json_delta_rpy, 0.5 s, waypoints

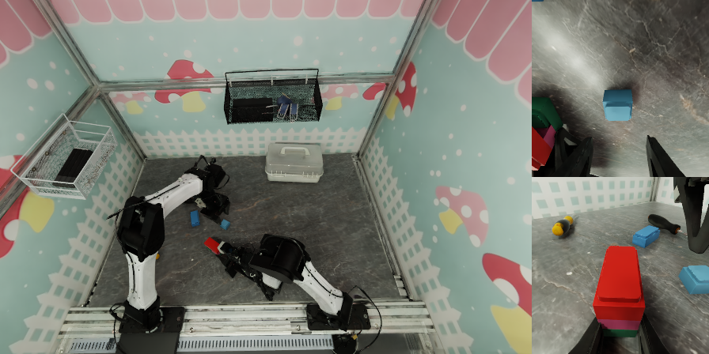R 220 102 18, 52 82 -24, 84 -54 0, 31. L 349 104 68, -11 -21 -97, 87 -50 2, 47. Camera -100 -79 898, 62 0 -79, -1 -100 -1

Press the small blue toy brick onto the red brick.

{"right": {"position": {"x": 0.1, "y": 0.1, "z": 0.1}, "grip": 0.00}, "left": {"position": {"x": 1.0, "y": 1.8, "z": -4.6}, "rotation": {"roll": 0.0, "pitch": 0.0, "yaw": -0.2}}}
